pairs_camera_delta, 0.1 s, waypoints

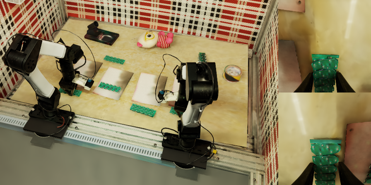R 197 87 1356, 1 68 73, 32 -70 64, 41. L -324 -11 1442, -1 68 73, -24 71 -66, 37. Camera 1068, 0 -68 -73

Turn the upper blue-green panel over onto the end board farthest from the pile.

R: position x=-1 y=+2 z=-2 rotation rx=-0.9 ry=+0.3 rz=+0.6 grip=-12 | L: position x=+0 y=+0 z=+0 rotation rx=-0.2 ry=+0.0 rz=-0.1 grip=-9
